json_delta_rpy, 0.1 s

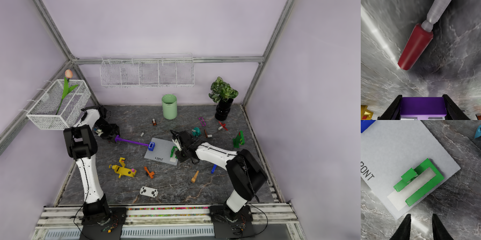R 293 -68 57, 33 29 -90, 58 -82 -5, 31. L 427 347 32, -10 -29 -95, 97 -25 -2, 50. Camera -117 -55 878, 63 -1 -77, -2 -100 0

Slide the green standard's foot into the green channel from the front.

{"right": {"position": {"x": 3.1, "y": -11.4, "z": 4.1}, "rotation": {"roll": -0.3, "pitch": 1.0, "yaw": -1.4}, "grip": 0.33}, "left": {"position": {"x": 0.3, "y": 0.9, "z": 0.4}, "rotation": {"roll": -0.1, "pitch": -0.1, "yaw": 0.1}, "grip": 0.43}}
